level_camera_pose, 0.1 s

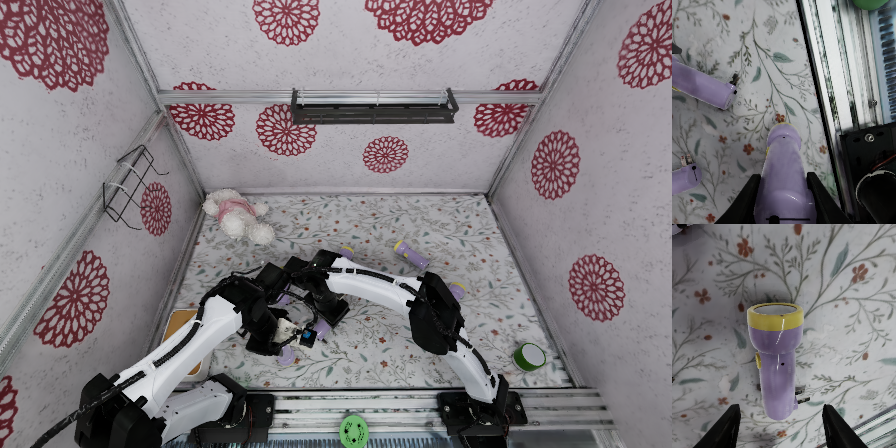R -22 809 350, 6 100 3, 74 -2 -67, 59. L -134 758 252, 24 97 -8, -26 -1 -96, 37. Camera 888, 0 77 64, 100 0 0
R495702338506600503574498433059 L467690313524597492474499404037

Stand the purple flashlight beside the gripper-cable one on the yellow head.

R494709338504600503575498434059 L467692313524597494474500403001
